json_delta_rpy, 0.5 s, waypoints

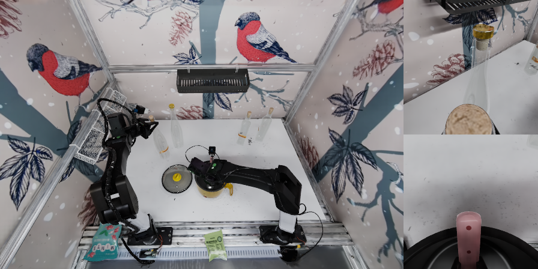R 287 16 121, 66 -9 -75, -11 -99 2, 14. L 445 300 291, 74 -62 -28, -64 -77 3, 28. Camera -125 70 879, 64 -1 -77, -1 -100 0

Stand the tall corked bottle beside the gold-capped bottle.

{"right": {"position": {"x": -0.9, "y": -0.1, "z": -0.9}, "rotation": {"roll": 0.0, "pitch": 0.5, "yaw": 0.0}, "grip": 0.47}, "left": {"position": {"x": 0.7, "y": 0.1, "z": 2.9}, "rotation": {"roll": 0.1, "pitch": -0.7, "yaw": 0.0}, "grip": 0.65}}
